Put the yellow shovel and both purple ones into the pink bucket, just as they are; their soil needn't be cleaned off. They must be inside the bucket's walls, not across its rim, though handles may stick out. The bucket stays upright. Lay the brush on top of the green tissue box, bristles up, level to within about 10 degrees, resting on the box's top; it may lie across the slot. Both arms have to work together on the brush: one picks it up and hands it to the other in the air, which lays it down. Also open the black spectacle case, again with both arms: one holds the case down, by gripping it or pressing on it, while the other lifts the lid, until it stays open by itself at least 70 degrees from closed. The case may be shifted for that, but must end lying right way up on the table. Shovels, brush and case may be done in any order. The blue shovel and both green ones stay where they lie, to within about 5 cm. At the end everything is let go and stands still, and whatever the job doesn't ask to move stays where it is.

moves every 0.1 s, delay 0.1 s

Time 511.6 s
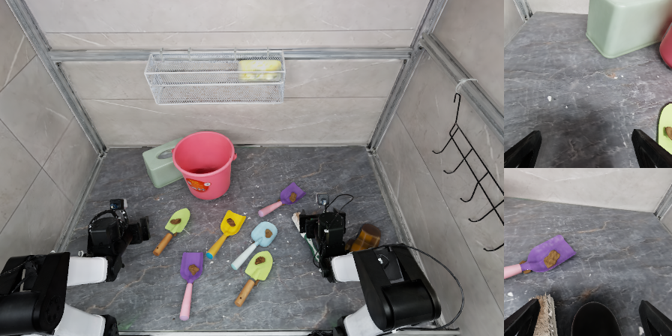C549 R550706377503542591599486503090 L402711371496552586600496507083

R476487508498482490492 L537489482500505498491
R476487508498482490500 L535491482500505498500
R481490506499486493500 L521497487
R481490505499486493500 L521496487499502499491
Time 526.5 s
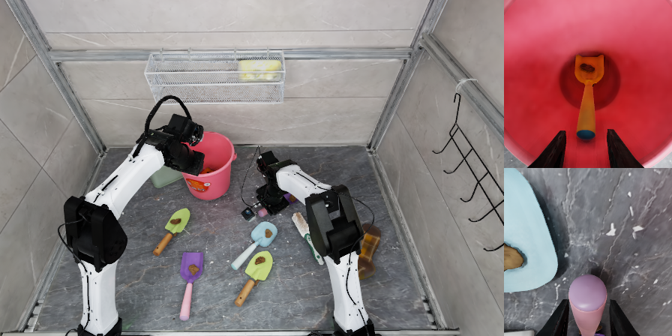C549 R510719386488599512440483578033 L451677400512587548596503471038

R501509496497501499466 L496485465505489505500
R501506496497501500477 L495493457503487506500
R501506496498500500477 L496493466503490505500
R502503495497500499477 L494493465504489505500
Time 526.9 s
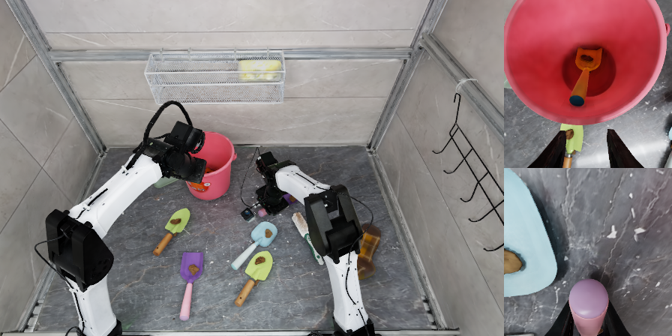C549 R510720386488599512441483579023 L453674389505586551597507478038

R502500495497500499490 L492497463504488506500
R502497494497500499490 L491501456503487507500
R502496494497500499490 L493500465503490505500
R501489494496501500490 L491502464503490505505
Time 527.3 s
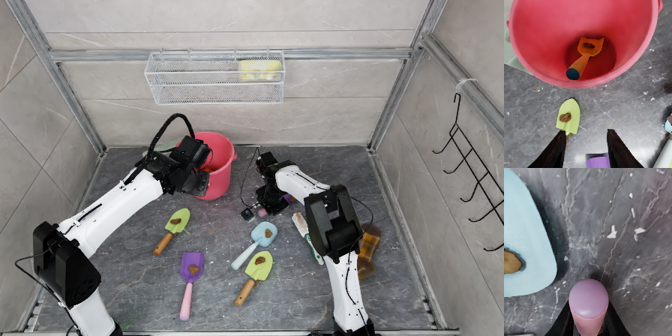C549 R510720386488599512441483579023 L455673377498584554598512485038

R499483494496501501490 L488507462504489506505
R497476494497502502490 L488511456504488508500
R496477497499501503490 L490507466504490506500
R490467502501502506490 L489508467505490506500
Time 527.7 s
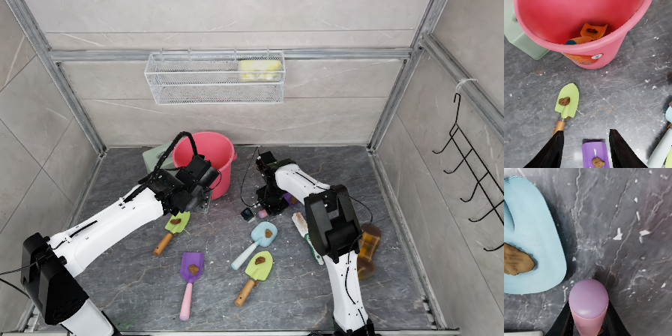C549 R510719383489599507442488581023 L457676365492582556598516491042

R484458505504502510490 L486512465506489507500
R479448508505503513490 L485515458507489508500
R483455506505503511490 L487510468506492507500
R481447506507503513490 L485510470507492506505
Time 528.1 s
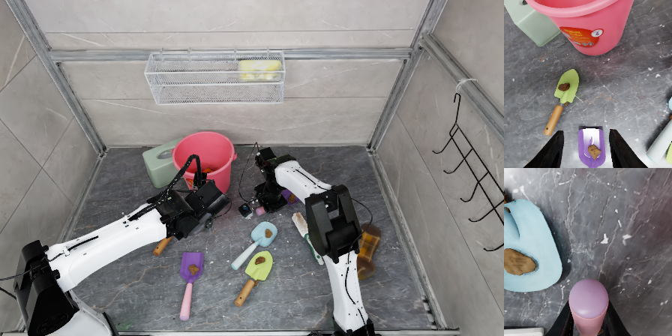C549 R507714384483598507445485582023 L458681354485579559598520497042

R478440506508504515490 L483512469509492506500
R474430508510505518490 L482516462510492508500
R477434509511503516490 L486511470508494507500
R477432508511503516490 L484510472510494506500
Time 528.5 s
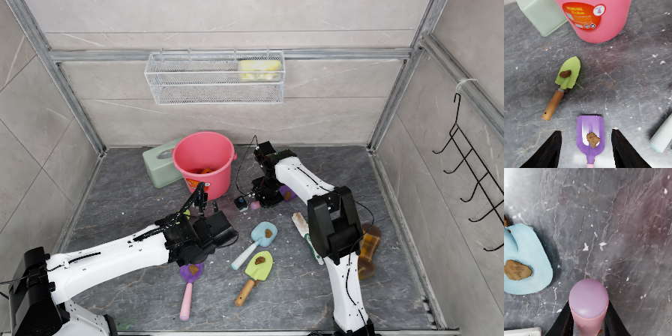C549 R501705385474596510451478585023 L458685343481575564597523501047

R477432507511503516490 L482512471512495506500
R474428507512504518490 L482517463513497507500
R479435505511503516490 L484511472511498506500
R479431506512503517490 L482509475512498505500
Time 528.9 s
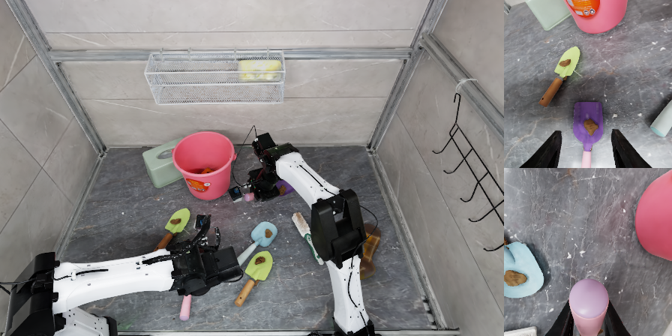C549 R496696385465593514458471586023 L459691333481569570597524503047

R477427509513503518490 L481510474513499504500
R474422510515504520490 L481515466514501506500
R479431508514502516490 L482509476511501506500
R484440505513501514490 L481504490509498506500
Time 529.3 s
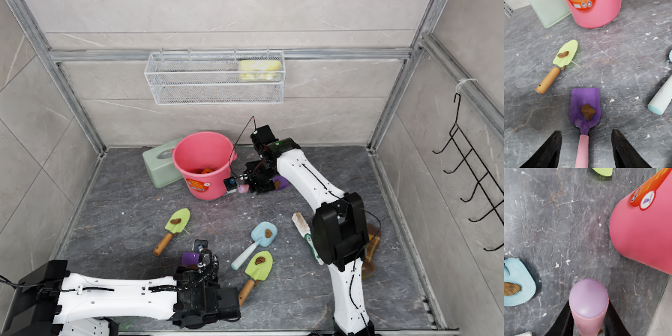C549 R491687387456588519465464586023 L459696322485562577598522502047

R484436507513502515490 L480506490510499507500
R480429508514503517490 L480513479511504510500
R476419508516503520490 L480518469511507512500
R479425507516502518490 L480511480509505511500
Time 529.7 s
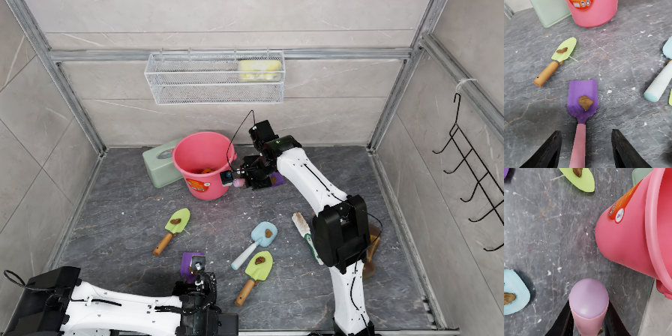C549 R487680388451584524471459586023 L459700315487558581598522500047

R485434504515501515490 L480503493508501509500
R484431505515501516490 L480501496509501509500
R480424506516502518490 L480504491509503511500
R482428505515501517490 L480504493508504512500
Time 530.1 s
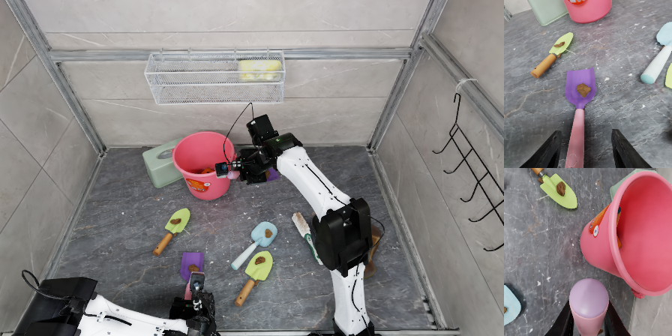C549 R483673389445578529478453585023 L458703310489555583598521498047

R480421505517501519490 L480503492508504512500
R485429503515501516490 L480499497508503512500
R482422504516502519490 L480500498508503513500
R485428502516501517490 L480498502507502512500
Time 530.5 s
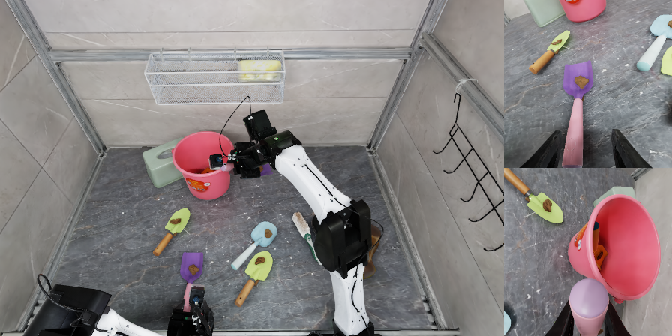C549 R478666391439572533485448584023 L458705306492552585597522496047

R482421502517501519490 L480497502507502513500
R487427501516500517490 L481495504506502512500
R483420502517501519490 L481497502506503513500
R488427501516501517490 L481495504506502513500
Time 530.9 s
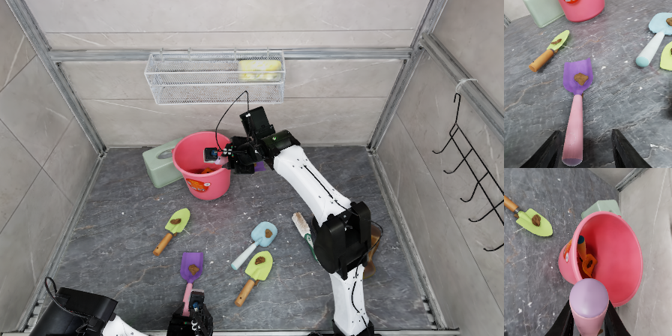C549 R474661392434566537491445583023 L458706304492551585597523495047

R482419502517501520490 L481495505506502513500
R486426500515501518490 L481495506506501513500
R481419501516501521490 L481494506506501513500
R486427500515501518490 L481494506505501513500
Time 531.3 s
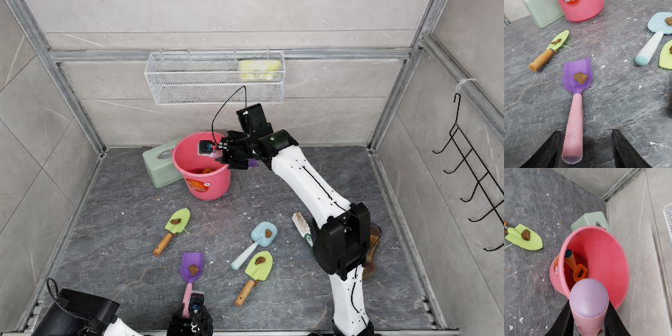C549 R469654393430558541499442581023 L458707304492551586597523495047

R484425501516501519490 L482494506505501513500
R478424502515502523490 L484494506505501511500
R482429502515501520490 L488494505504501509500
R476426503514502524490 L492495504503501506500
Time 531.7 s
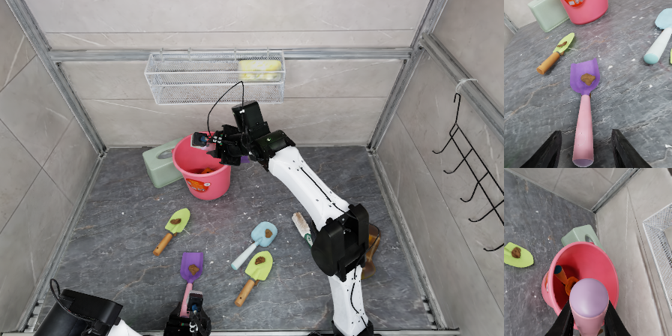C549 R463647394425549544508440579023 L454706305488547587595531496047

R479431504514502522490 L496496502502501503500
R474437506512502523490 L499498501
R472446507511502522490
R473451508510502521490
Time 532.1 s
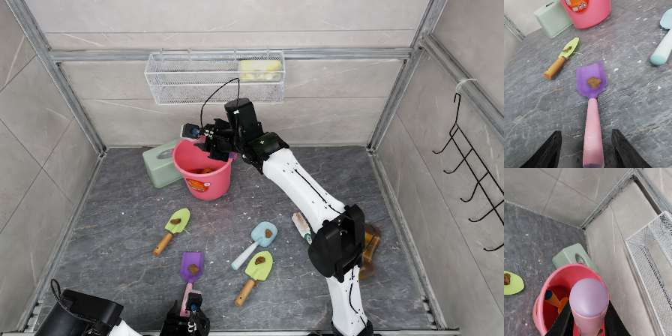C549 R455641394419537546518440578023 L453705305488545588594534495047

R483453506510502517490
R489452506510503516490
R492451505511503515490
R492451505511503515490
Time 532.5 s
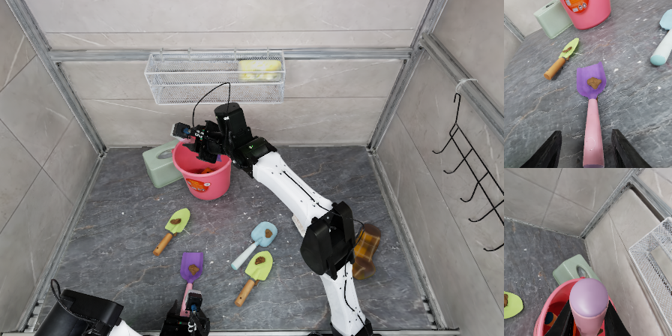C549 R449642396417532546523444580023 L453705306488545588594534495047

R491455504511502513490
R492458503510502512490
R496458503510502511490
R497456503511502511490
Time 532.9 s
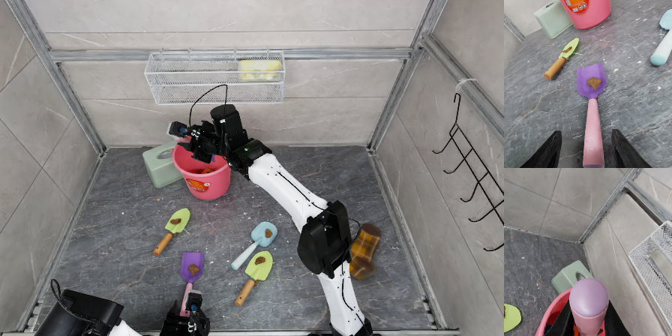C549 R446643396416529546525446581023 L453705306488545588594534495047

R497455503511502511490
R495458503511502510490
R497459502511502509490
R499457502511502509490
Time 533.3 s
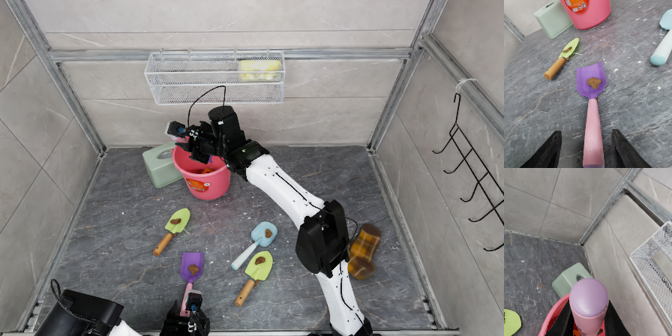C549 R444644396416528546526447581023 L453705305488545588594534495047

R502454501512502509490
R503453502512502509490
R503453502512502509490
R503454501511502509490
